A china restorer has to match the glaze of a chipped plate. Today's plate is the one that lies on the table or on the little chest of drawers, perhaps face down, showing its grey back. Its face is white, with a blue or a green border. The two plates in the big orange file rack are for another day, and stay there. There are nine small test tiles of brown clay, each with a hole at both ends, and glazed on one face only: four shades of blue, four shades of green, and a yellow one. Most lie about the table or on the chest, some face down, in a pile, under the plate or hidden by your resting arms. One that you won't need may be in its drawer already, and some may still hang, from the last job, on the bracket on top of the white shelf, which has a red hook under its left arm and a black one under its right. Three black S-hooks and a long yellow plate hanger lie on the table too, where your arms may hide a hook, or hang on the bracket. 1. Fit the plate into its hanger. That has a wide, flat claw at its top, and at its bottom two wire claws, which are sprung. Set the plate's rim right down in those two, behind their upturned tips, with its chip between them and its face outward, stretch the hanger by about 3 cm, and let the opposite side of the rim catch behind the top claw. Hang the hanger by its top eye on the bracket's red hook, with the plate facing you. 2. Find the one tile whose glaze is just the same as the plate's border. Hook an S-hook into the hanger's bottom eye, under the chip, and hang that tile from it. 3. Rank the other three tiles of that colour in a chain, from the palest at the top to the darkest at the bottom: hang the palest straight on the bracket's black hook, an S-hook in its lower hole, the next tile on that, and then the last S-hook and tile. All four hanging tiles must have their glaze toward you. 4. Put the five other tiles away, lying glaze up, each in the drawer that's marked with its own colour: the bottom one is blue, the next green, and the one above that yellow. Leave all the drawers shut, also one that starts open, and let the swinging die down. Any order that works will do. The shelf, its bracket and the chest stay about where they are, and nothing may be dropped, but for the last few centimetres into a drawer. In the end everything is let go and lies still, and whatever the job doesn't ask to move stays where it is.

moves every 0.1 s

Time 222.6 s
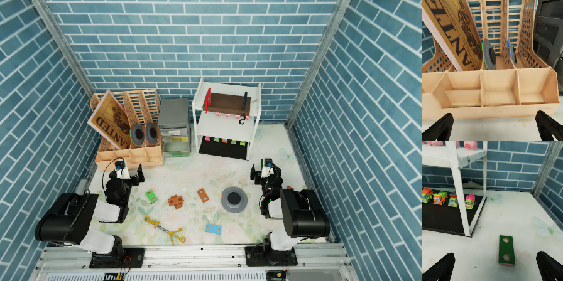C550 R565703377506522597599490496092 L404702373487516598599502513093

L510512487490512509487
L520523474481524518487
L524524463477531523480
L527526459476534524486
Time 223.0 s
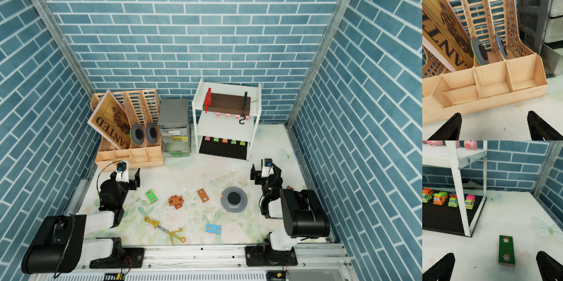C550 R565703377506522597599490496092 L407701367500524597598517496071

L529532457474535525480
L529536455472535525487
L528531456473535525480
L526522458475535524486
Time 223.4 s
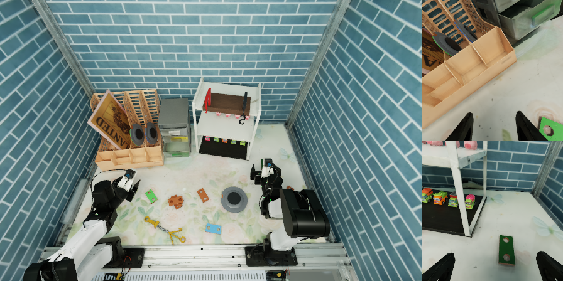C550 R565703377506522597599490496092 L413705356519545587585536462045

L526519457476535524488
L525518455477535524494
L524518453477534524500
L523516453478533523500
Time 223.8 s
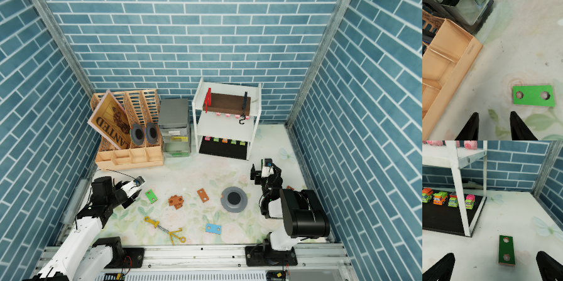C550 R565703377506522597599490496092 L417708347528564571563544435036

L522513453478533523500
L517512455479531524500
L514510456479530525500
L512510455479529526500
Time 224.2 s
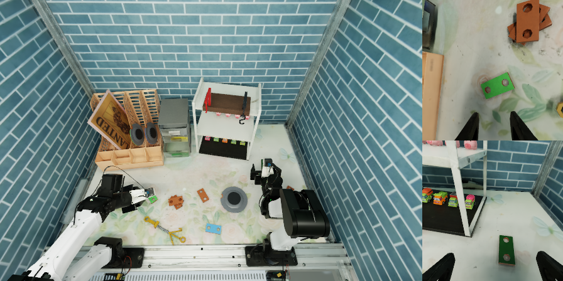C550 R565703377506522597599490496092 L426709335531584545523539411036

L510509456480528526500
L509507456481528526500
L507506457481527526500
L506504458481527526500
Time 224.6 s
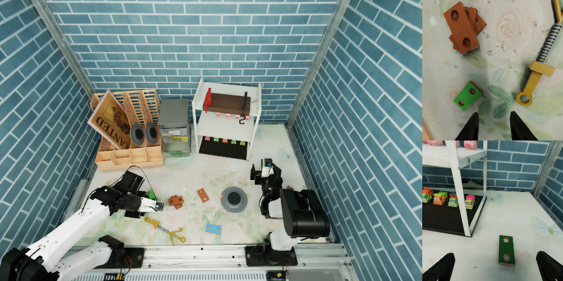C550 R565703377506522597599490496092 L431711326521595522489525404036

L506504460482526525500
L507503462482525524500
L501501471487516517500
L495498482492507511500
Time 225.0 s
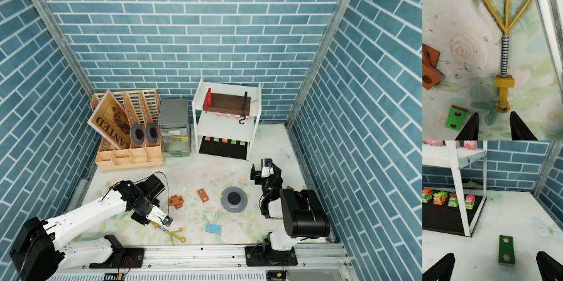C550 R565703377506522597599490496092 L437713316503600503458504409036

L490496489496501506500
L492495492497500504500
L493495493497500503500
L494495494497500503500
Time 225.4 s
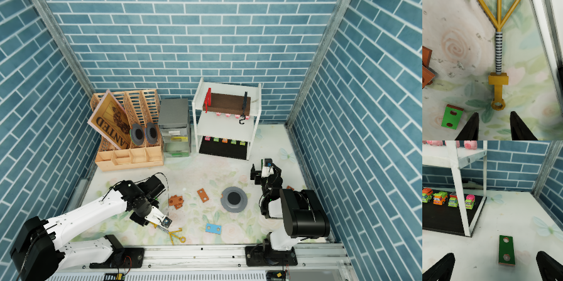C550 R565703377506522597599490496092 L436713315500600501457501410036

L495496495498500502500
L497498496
L498499497
hold
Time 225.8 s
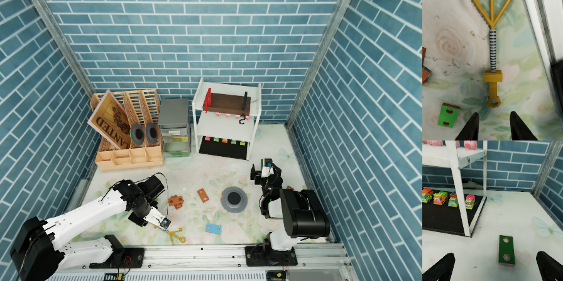C550 R565703377506522597599490496092 L435712314498600500457499410036

hold
hold
hold
L503511504500500498500
L505520507
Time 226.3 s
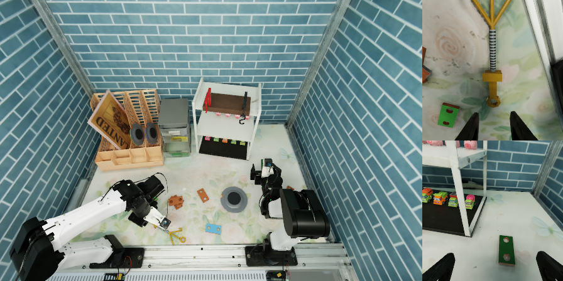C550 R565703377506522597599490496092 L435713314499600500457500410036

L506527508500500497500
L504524505
L503521503
L503519501
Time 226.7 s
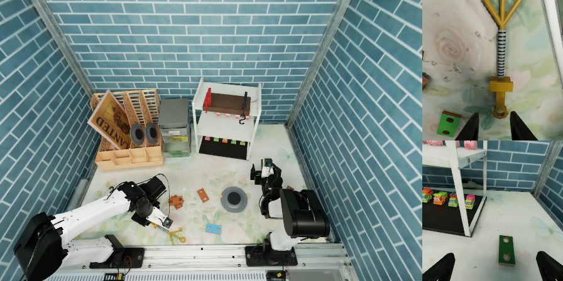C550 R565703377506522597599490496092 L436718316500600501458501409036

L501521498498501499500
L500520497497501499500
L501517498
L500516497497500499500
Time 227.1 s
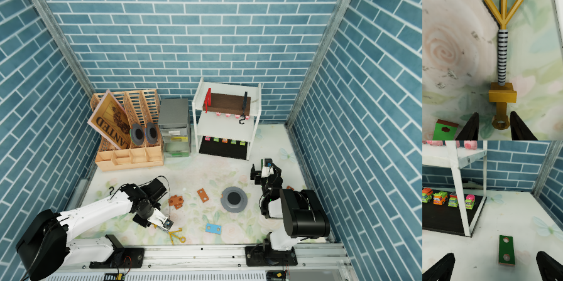C550 R565703377506522597599490496092 L436721316500600501457501410036

L499516495497500500500
L498516494496500500500
L498514494496500500500
L499511495497500499500
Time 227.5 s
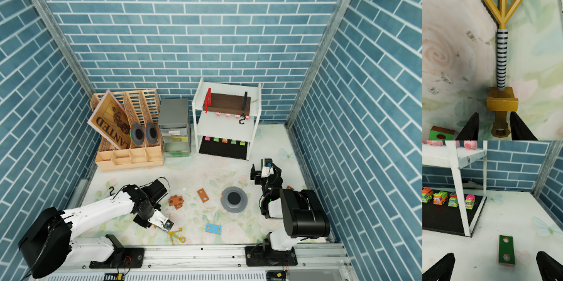C550 R565703377506522597599490496092 L435724316499600500457499410036

L499509495
L499508495497500499494
L499507495497500499494
L499507495497500499488
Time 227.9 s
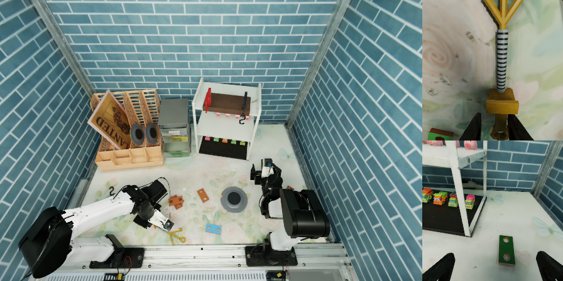C550 R565703377506522597599490496092 L435725316500600499458499409029

L499506496498500500488
L500504497498501500488
L500502499499501500489
L500501499500500500490
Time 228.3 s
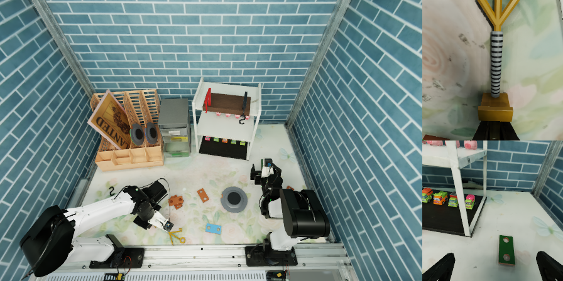C550 R565703377506522597599490496092 L435726315500600497457498410013

L500500500500500500493
L500500500500500500494
L500500500500500500495
L500500500500500500495
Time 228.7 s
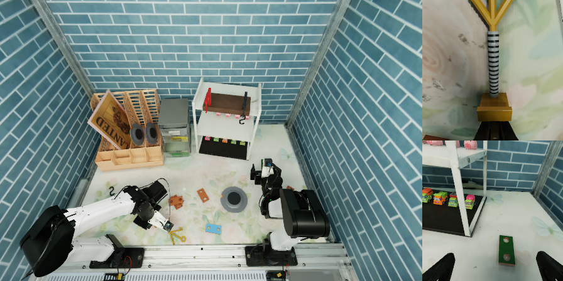C550 R565703377506522597599490496092 L435726315500600497457498410011

L500500500500500500504
hold
hold
hold
L497482495498499501500
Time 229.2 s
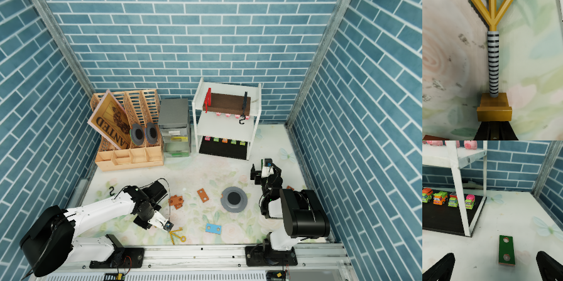C550 R565703377506522597599490496092 L435726315500600497457497410011

L494464491496499503500
L504443503500493497500
L517429518505487490500
L527430531509478482500
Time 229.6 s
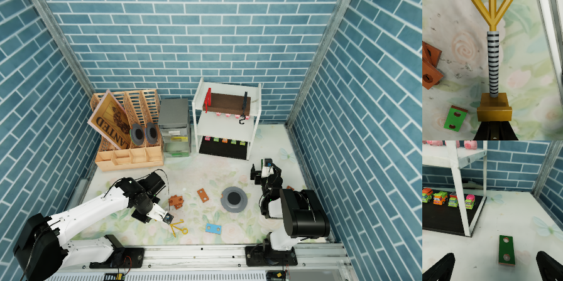C550 R565703377506522597599490496092 L438713317504600500460502408011

L533435538510472477500
L536440541511469475500
L539439545512468473500
L542436548514467471500
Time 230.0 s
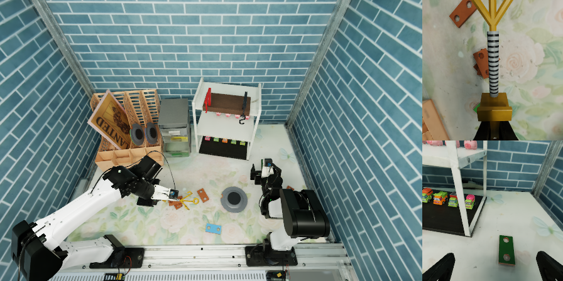C550 R565703377506522597599490496092 L449693331525595518493520402011

L543433552516467469500
L544432554516466468500
L544430556517466468500
L544427557518465468500
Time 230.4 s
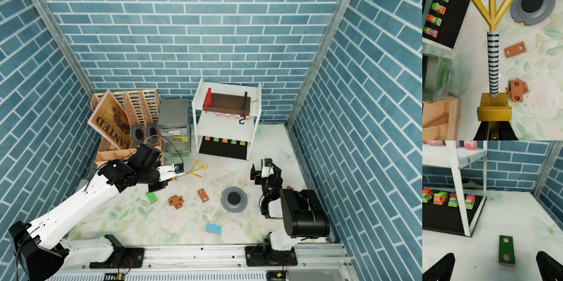C550 R565703377506522597599490496092 L459679343539584537525529408011

L542424559520464467500
L539421559520464466500
L537419560521463466500
L536416559521463465500
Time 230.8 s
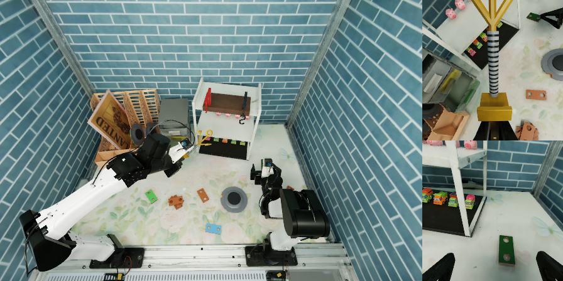C550 R565703377506522597599490496092 L473662359543564563562530428011

L535415557522463465500
L532415555522463465500
L530415553521463465500
L526420547520465466500
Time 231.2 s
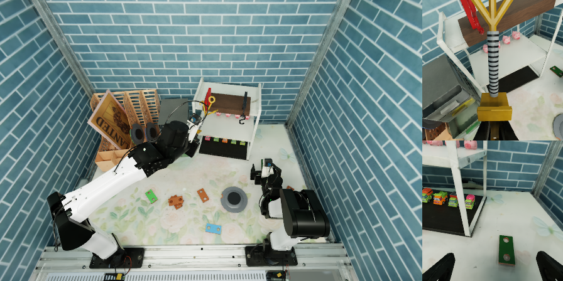C550 R565703377506522597599490496092 L487645375534543584587521455011

L522425542519468468500
L516435532516474473500
L514442526514478477500
L505456516511484483500
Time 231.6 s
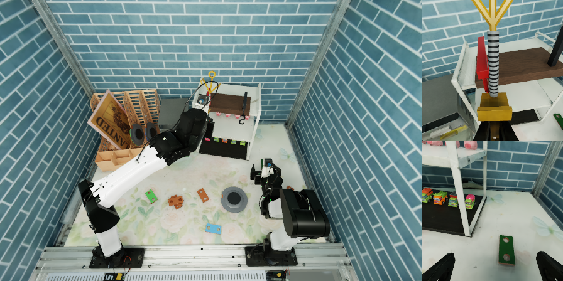C550 R565703377506522597599490496092 L496631387522526594597506476011

L497469508508488488500
L493479501506492492500
L493480500506493493500
L493480501506493493500
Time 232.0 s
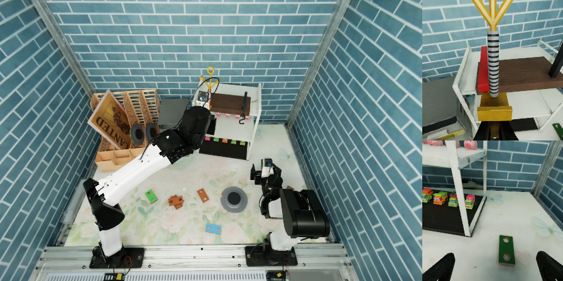C550 R565703377506522597599490496092 L497629388520524595598503479011

L493480501506493493500
L493481501505494494500
L493484502504495495500
L494487502503496497500
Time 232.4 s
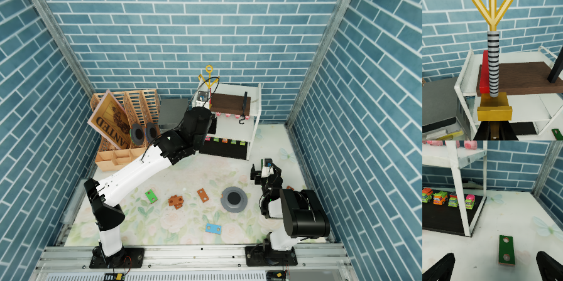C550 R565703377506522597599490496092 L497627387518521596598501482011

L495487501503498497500
L495488501503498497500
L495488500503499497500
L495488500503499497500
L495488500503499497500
L495489500503499497500
L496489500503499498500
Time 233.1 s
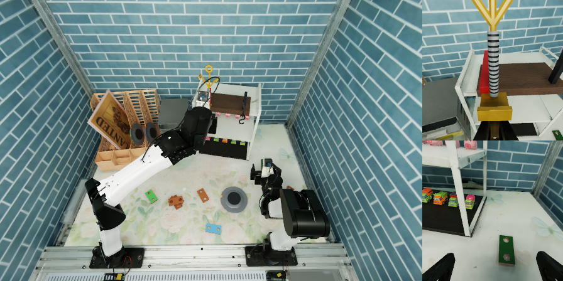C550 R565703377506522597599490496092 L497627387517521596598501483011

L496489500502499498500
L496490500502499498500
L496491500
L496492500
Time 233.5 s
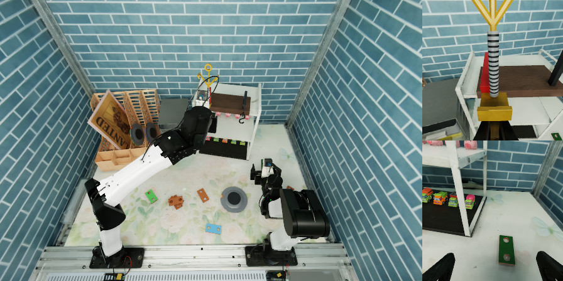C550 R565703377506522597599490496092 L497626388517520597599500483011

L496494499
L498504499
L509522498494505506500
L519533498492507509500
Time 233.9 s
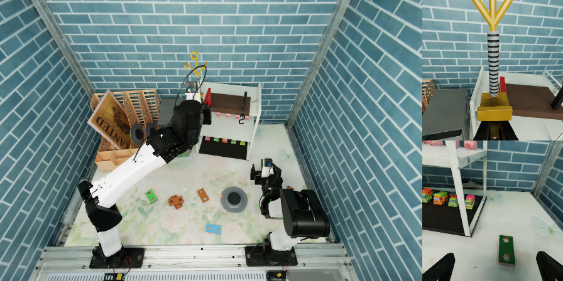C550 R565703377506522597599490496092 L491615388511510599599492489011

L519535500491507509500
L517534501492506509500
L514531501493504508500
L511525501495503506500
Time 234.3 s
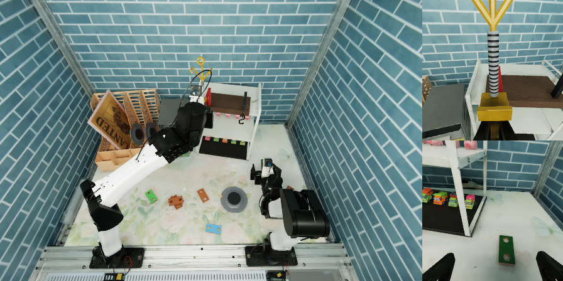C550 R565703377506522597599490496092 L494622388514516598599497486011

L507514500497502503500
L503502499
hold
hold
L499519494493507507500
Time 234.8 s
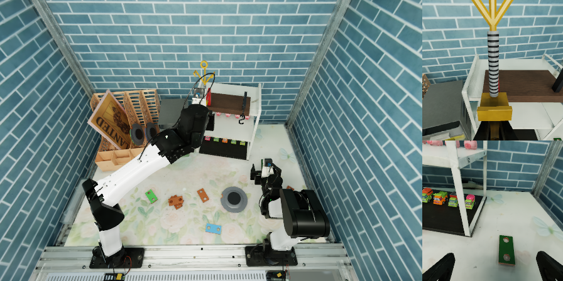C550 R565703377506522597599490496092 L494624388515518597599498485011

L496539489486513515500
L492560482478520522500
L489580477472523529500
L488589476470524531500
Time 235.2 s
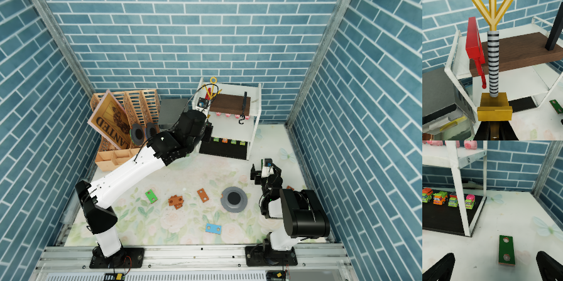C550 R565703377506522597599490496092 L495642382527541587593511465011

L480575477473522527500
L478559477476522523500
L477553477477522522500
L479553478478522521500
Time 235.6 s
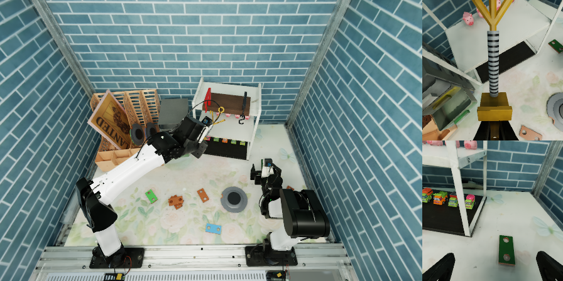C550 R565703377506522597599490496092 L489664375530571564578520441011

L482558479477523522500
L483567481476523524500
L483572482475523525500
L483567483475523524500
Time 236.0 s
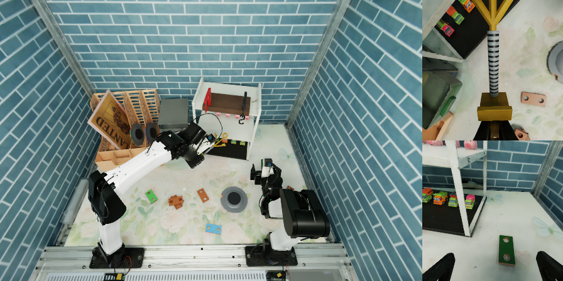C550 R565703377506522597599490496092 L484686368521591536558518420011

L483559485476522523500
L485554488478522521500
L485554489478521520500
L487554492483517516500
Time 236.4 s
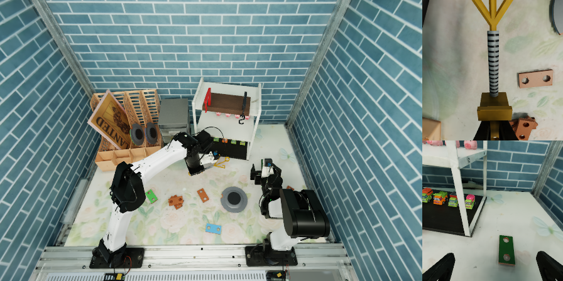C550 R565703377506522597599490496092 L482706364505600509536507407011

L490552496489512511500
L491543498494507506500
L493537500498503503500
L495526503
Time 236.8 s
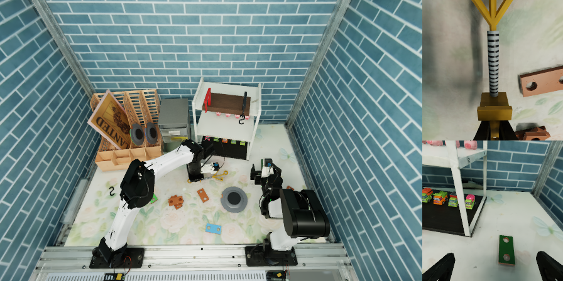C550 R565703377506522597599490496092 L479721361497600500528500404011

L497518504
L497511506501500500500
L497509505
L496507505
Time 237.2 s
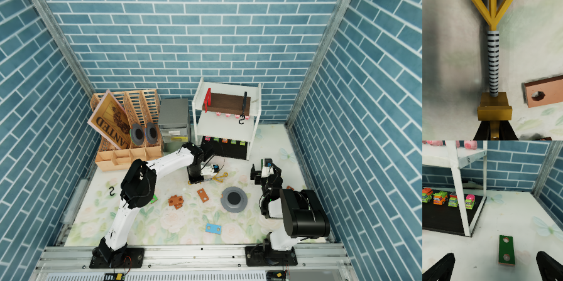C550 R565703377506522597599490496092 L480724362497600500528501404011

L495506503
L495504503
L494503502
L494503502
L494503502
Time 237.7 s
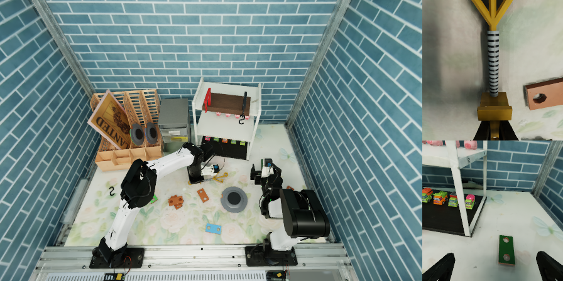C550 R565703377506522597599490496092 L480724362498600501527501404011

L495503502499499501518
L495503502499499501518
L496501502500499501512
L498500501
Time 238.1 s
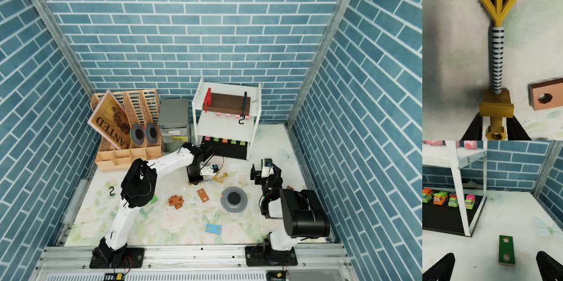C550 R565703377506522597599490496092 L479725363497600500528501404028

hold
hold
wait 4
R482510492490490492487 L497482499500499500500
R465521483481481484487 L494464498499497500500
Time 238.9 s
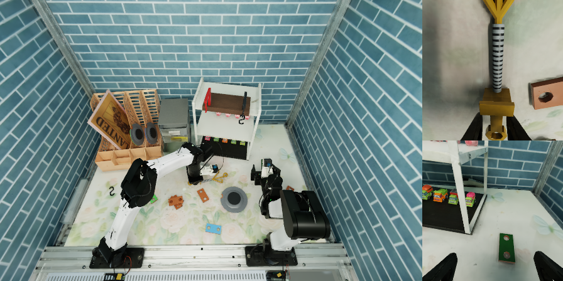C550 R563704376504525597599487499084 L478725362496600499528500404028

R451520478477474479478 L477456497503484496500
R445520476475470477485 L460451497509471491500
R446521478474470475477 L439456491511462490500
R448521478474471474484 L436459493513458488500
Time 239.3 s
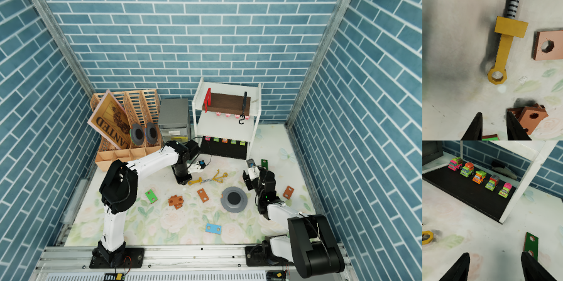C550 R548704371486539591592472527059 L465716357496600500547501412028

R449521478474471474478 L439466495514457487500
R451520477474471474486 L439472494513457488500
R453517478475471474492 L439474493513458488500
R454518479475471473500 L440474493513459488500
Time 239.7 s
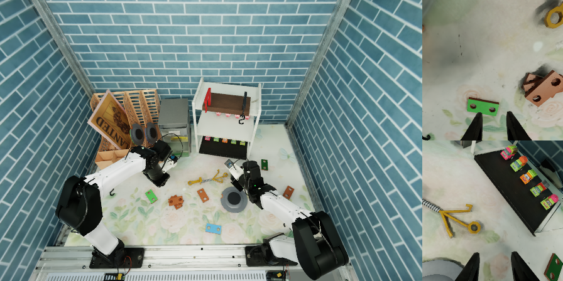C550 R527706367470564571566461564037 L439708350502599511583504445028

R455520479475471472500 L445475494513463489500
R457519479475471472500 L451477494512466490500
R458516480476471472500 L460481496511472491500
R459514480476471472500 L465483497509476493500
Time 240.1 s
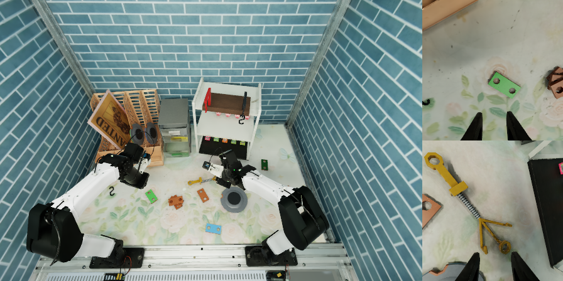C550 R509708365470584546533464587037 L422703346502598521597502477028

R461513480475470472500 L480487500507485494500
R464512479474470472500 L493491503506492496500
R466512480474470472500 L502494502504497497500
R468510479474470471500 L503495503504499497500
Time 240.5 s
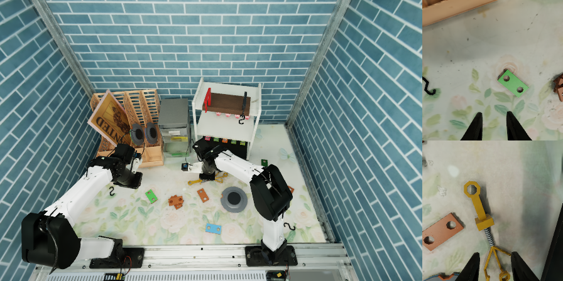C550 R493709366479595525503475597037 L418702346502597523599501487028

R469509484477473475500 L503493504504499497500
R471508488481477478500 L503493504504499497500
R491508485485485483500 L504494504504500498500
R508507481488491487500 L503495503503500498500
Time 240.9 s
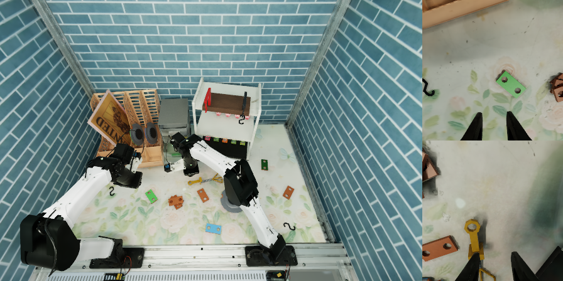C550 R476711368491599509476489596037 L419701346504597525599500487028

R520505478490495489500 L501497503
R516503485493497492500
R512502489495498494500
R510502491495499495500
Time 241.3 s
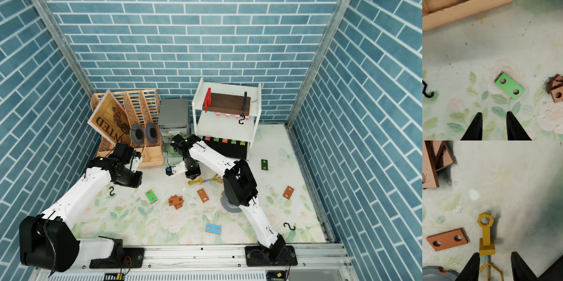C550 R478711365496600504473495596037 L419700347505596526599499487028

R508501493496499496500
R505501496497499498500
R501502498
R500502499
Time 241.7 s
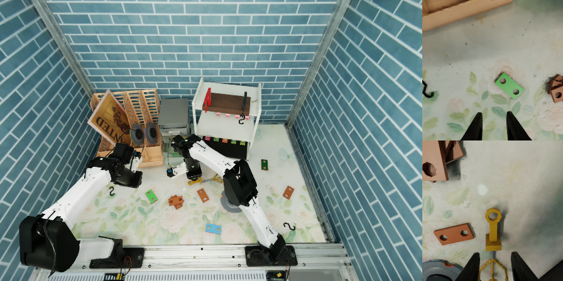C550 R480711363499600501472498596037 L419700347505596526599499487028

R498502500
R498502500
R498501500
hold
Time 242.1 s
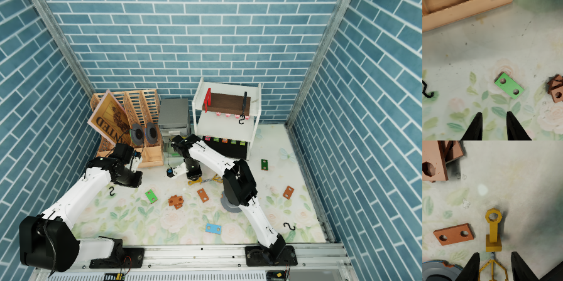C550 R480711363499600501472499596037 L419700347505596526599499487028

hold
R500511503500502501500
R501520505499503501500
R501526506499503500500
R502527504499503500500
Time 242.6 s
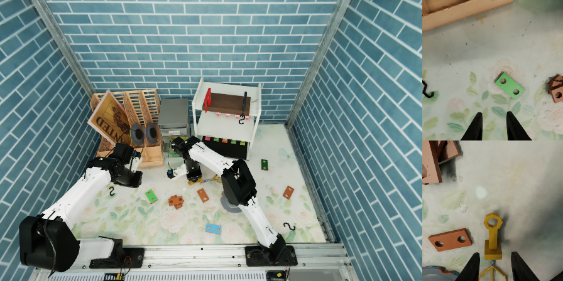C550 R480716364499600500472500596037 L419700347505596526599499487028

R502523504
R501519502
R500514503
R500514502
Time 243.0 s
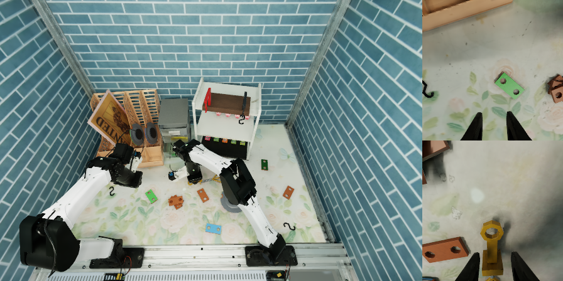C550 R481720364499600500472500596037 L419700347505596526599499487028

R501513501499502500500
R502513500
R503513499
R503510499
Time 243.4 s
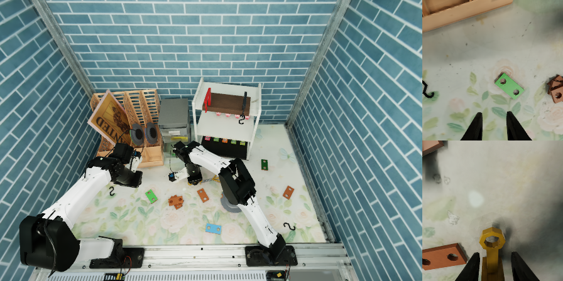C550 R481723364500600499472501596037 L419700347505596526599499487028

R503507499
R502504500500502500494
R502504500499502500494
R503504500499502500488
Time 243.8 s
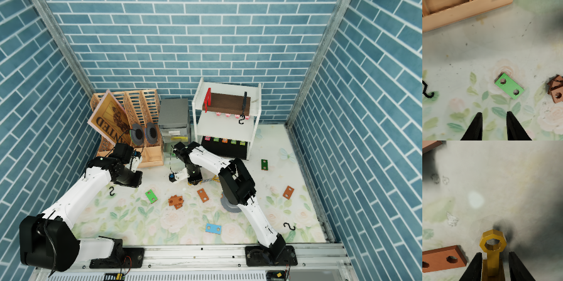C550 R481724364500600499472501596030 L419700347505596526599499487028

R503504500499502500488
R503504500499502500488
R502502500500502500488
R500501500500501500490
